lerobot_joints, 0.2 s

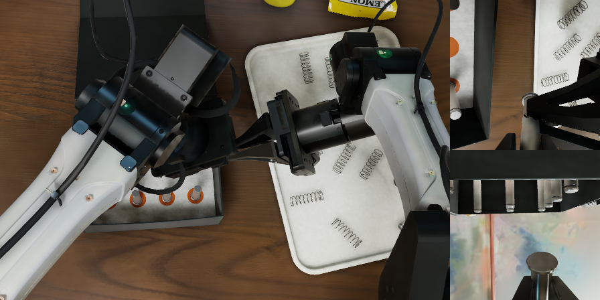R joints 2 120 89 -78 -62 71, 338 -90 144, -18 87 -46, -98 -19 2, 10. L joints -37 111 98 -56 20 -52, 334 -65 169, 8 -48 -88, 18 -86 48, 13. Camera 158 1 872, 24 -10 -96, 0 -99 11
{"right_j1.pos": 2.2, "right_j2.pos": 119.7, "right_j3.pos": 89.3, "right_j4.pos": -77.9, "right_j5.pos": -61.6, "right_j6.pos": 70.6, "right_grip.pos": 11, "left_j1.pos": -36.8, "left_j2.pos": 110.9, "left_j3.pos": 98.4, "left_j4.pos": -56.1, "left_j5.pos": 20.3, "left_j6.pos": -51.7, "left_grip.pos": 15}

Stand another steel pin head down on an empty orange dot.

{"right_j1.pos": 2.2, "right_j2.pos": 119.7, "right_j3.pos": 89.3, "right_j4.pos": -77.9, "right_j5.pos": -61.6, "right_j6.pos": 70.6, "right_grip.pos": 0, "left_j1.pos": -36.8, "left_j2.pos": 110.7, "left_j3.pos": 98.2, "left_j4.pos": -55.8, "left_j5.pos": 20.4, "left_j6.pos": -51.7, "left_grip.pos": 0}
